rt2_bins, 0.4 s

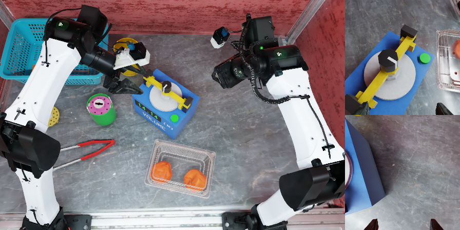R 413 -185 235, 42 28 -86, 56 -83 1, 43. L 373 51 245, -12 -78 -62, -99 10 7, 60. Camera 13 2 851, 39 -6 -92, -2 -100 6

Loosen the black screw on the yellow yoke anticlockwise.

0 128 128 128 128 128 128 126 136 115 126 117 123 120 82
